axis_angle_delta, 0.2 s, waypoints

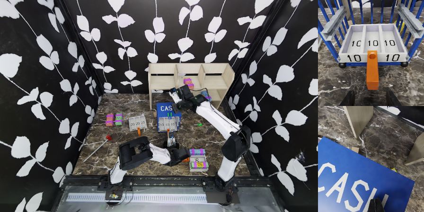R 409 -48 221, 52 31 -80, 52 -86 0, 2. L 264 -17 48, 92 8 -39, 8 -100 -4, 41. Camera -134 55 883, 64 0 -77, 1 -100 1

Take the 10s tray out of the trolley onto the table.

right position: -0.2 -0.1 -0.6; rotation: -0.45 0.89 -0.02 1.6; gripper: 0.2
left position: 0.1 -0.3 0.8; rotation: -0.91 -0.42 0.03 1.6; gripper: 4.1
